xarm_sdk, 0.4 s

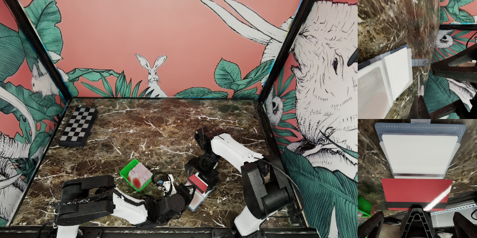R 191 -156 88, -30 28 -91, -68 -73 0, 92. L 176 -141 67, 67 -64 -38, 27 -27 92, 0. Camera -128 -75 881, 63 -1 -77, 0 -100 1
right.set_servo_cartesian([191.0, -155.9, 88.0, -180.0, 24.1, -43.2])
right.set_gripper_position(841)
left.set_servo_cartesian([176.1, -141.0, 67.3, 112.4, -0.3, 46.0])
left.set_gripper_position(3)

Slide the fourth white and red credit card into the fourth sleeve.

right.set_servo_cartesian([188.1, -150.0, 78.9, -179.5, 24.5, -43.1])
right.set_gripper_position(847)
left.set_servo_cartesian([176.1, -140.8, 67.3, 112.5, -0.3, 45.9])
left.set_gripper_position(0)
